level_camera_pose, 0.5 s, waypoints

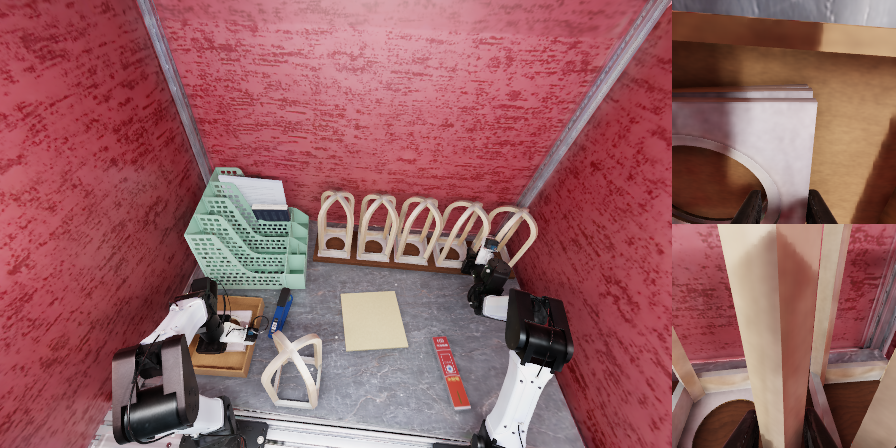R 513 766 615, 18 16 97, 98 1 -19, 25. L -305 845 312, 0 100 1, 1 1 -100, 25. Camera 872, 2 72 69, 100 -3 0
R628692404518516597598501481025 L424711328500600501501501400025

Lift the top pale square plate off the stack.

R628692404518516597598501481050 L424711328500600500501500400000
